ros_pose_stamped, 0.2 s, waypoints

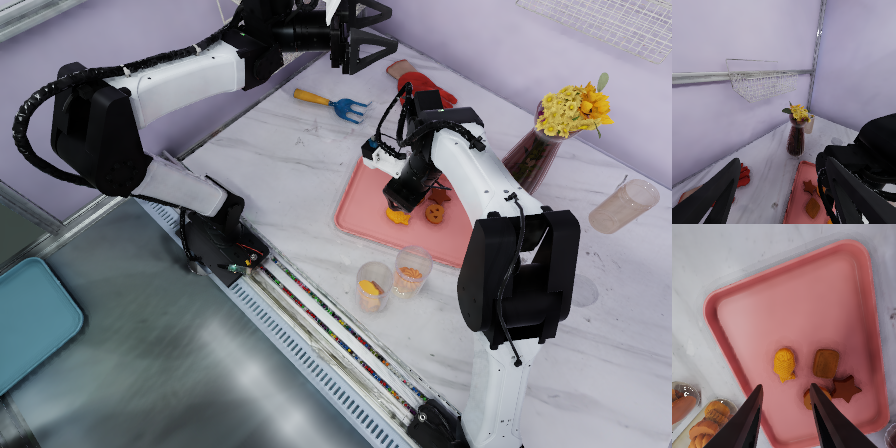R 284 66 77, -1 21 -98, 100 7 0, 48. L 360 202 344, 70 -72 -1, -72 -70 2, 83. Camera -89 -114 716, 33 33 -88, 68 -73 -2
right_pose: {position: {x: 0.2839, y: 0.0661, z: 0.0767}, orientation: {x: -0.677, y: -0.729, z: -0.072, w: 0.076}}
right_gripper: {position: 0.0480}
left_pose: {position: {x: 0.3596, y: 0.2022, z: 0.3444}, orientation: {x: 0.658, y: -0.271, z: 0.644, w: 0.281}}
left_gripper: {position: 0.0831}

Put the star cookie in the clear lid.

right_pose: {position: {x: 0.3043, y: 0.0539, z: 0.0851}, orientation: {x: -0.744, y: -0.661, z: -0.069, w: 0.073}}
right_gripper: {position: 0.0488}
left_pose: {position: {x: 0.3595, y: 0.2022, z: 0.3445}, orientation: {x: 0.657, y: -0.272, z: 0.645, w: 0.280}}
left_gripper: {position: 0.0845}
